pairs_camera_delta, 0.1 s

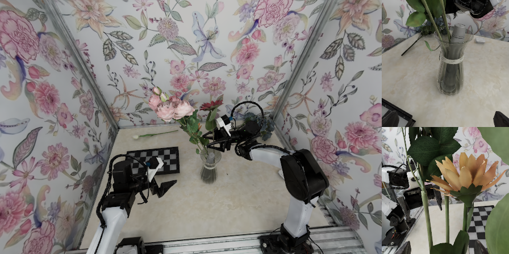R 73 61 696, -98 13 -16, -21 -55 81, 63. L -93 193 665, 83 -19 52, 52 60 -61, 95. Camera 832, -3 -69 -72

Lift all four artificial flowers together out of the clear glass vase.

R: position x=+37 y=-2 z=+0 rotation rx=-0.7 ry=+5.9 rz=+4.2 grip=+18
